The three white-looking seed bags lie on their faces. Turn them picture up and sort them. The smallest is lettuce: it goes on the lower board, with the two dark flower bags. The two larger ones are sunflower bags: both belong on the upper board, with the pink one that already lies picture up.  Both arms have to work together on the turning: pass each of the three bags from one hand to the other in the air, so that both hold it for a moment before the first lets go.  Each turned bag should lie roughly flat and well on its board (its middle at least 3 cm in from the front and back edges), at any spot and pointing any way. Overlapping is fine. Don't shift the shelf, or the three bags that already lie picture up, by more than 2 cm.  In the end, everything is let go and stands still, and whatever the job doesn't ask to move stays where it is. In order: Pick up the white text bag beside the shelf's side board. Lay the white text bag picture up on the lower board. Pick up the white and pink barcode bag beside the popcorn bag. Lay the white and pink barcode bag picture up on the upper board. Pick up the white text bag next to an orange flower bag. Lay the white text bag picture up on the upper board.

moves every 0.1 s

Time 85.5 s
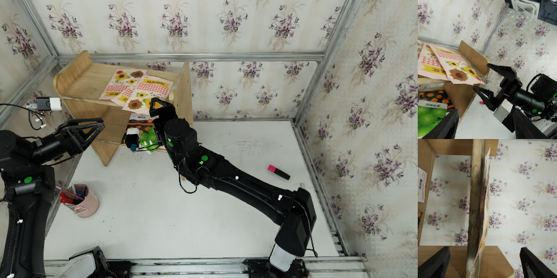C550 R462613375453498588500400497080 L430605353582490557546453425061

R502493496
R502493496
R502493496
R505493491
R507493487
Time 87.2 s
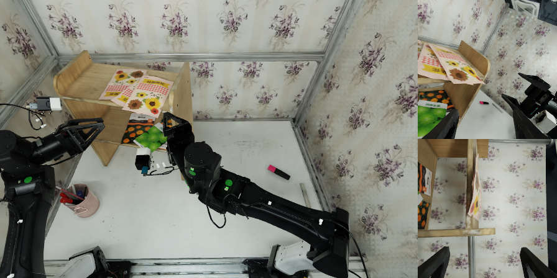C550 R473608355453494588504400495080 L430605353582490557546453425061

R503507492
R503507492499501497500
R502508492499501497500
R501507495
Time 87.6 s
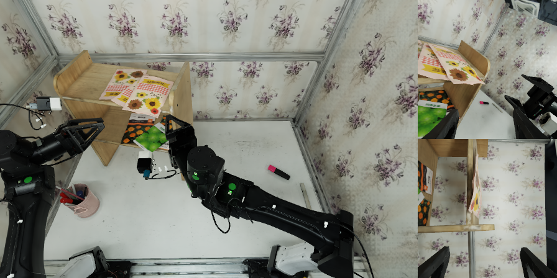C550 R475608352453494588504400495080 L430605353582490557546453425061

R499507497
R498507499498500497500
R497507499498500497500
R497507499498500497500
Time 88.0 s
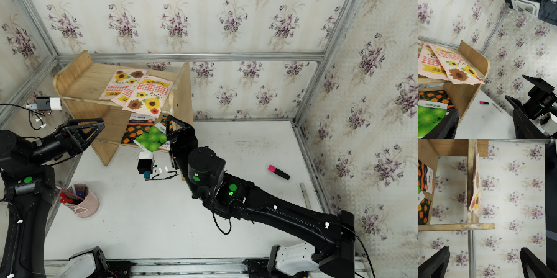C550 R475609352453494588503400495080 L430605353582490557546453425061

R497506499
R497505499
R498504499
R498502500
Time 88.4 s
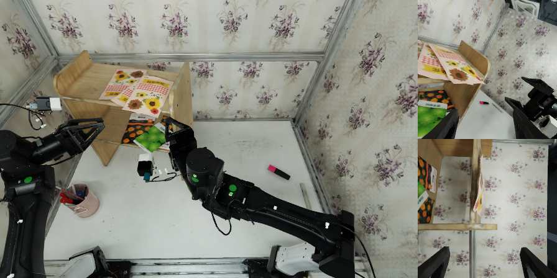C550 R475610352453496588501400496080 L430605353582490557546453425061

hold
hold
hold
hold
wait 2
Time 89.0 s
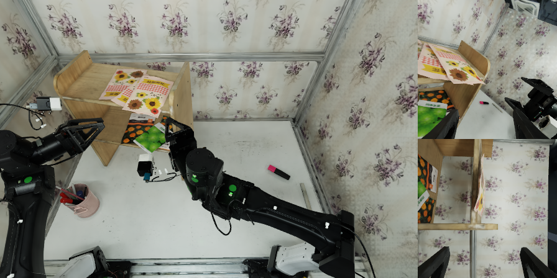C550 R475610352453497588501400497080 L430605353582490557546453425062

hold
hold
hold
hold
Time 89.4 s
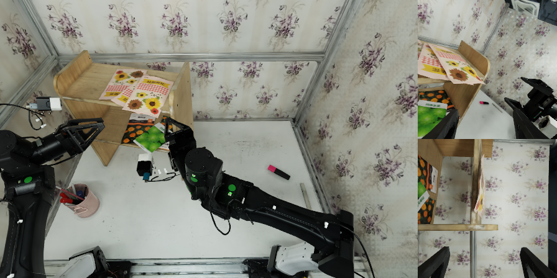C550 R475610352453497588501400497080 L430605353582490557546453425062

hold
hold
hold
hold
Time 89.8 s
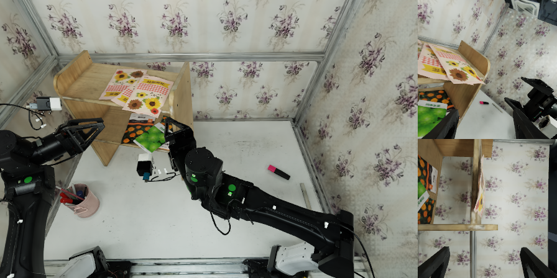C550 R475610352453497588501400497080 L430605353582490557546453425062

hold
hold
hold
hold
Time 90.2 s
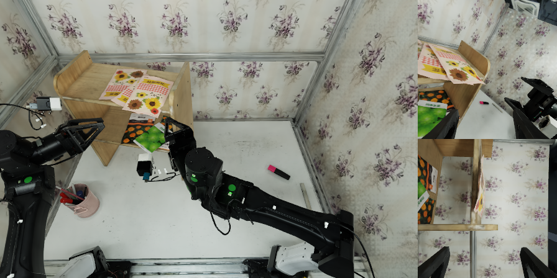C550 R475610352453497588501400497080 L430605353582490557546453425062

hold
hold
hold
hold
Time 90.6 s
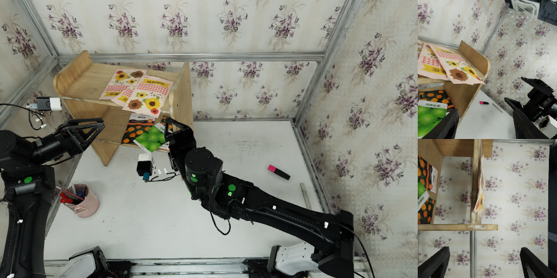C550 R475610352453497588501400497080 L430605353582490557546453425062

done
